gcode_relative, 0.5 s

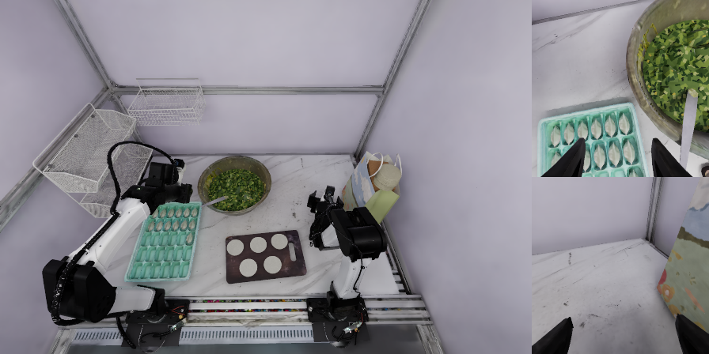R 412 -328 83, 92 -33 -19, -33 -94 2, 93. L 368 251 192, 64 -3 -77, -15 -99 -8, 55. Camera -131 -60 876, 64 -1 -77, -1 -100 0

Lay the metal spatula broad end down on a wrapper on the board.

T2 G91 G1 X5.0 Y-33.7 Z-4.5 A-0.1 B15.7 C-12.7 S35.1
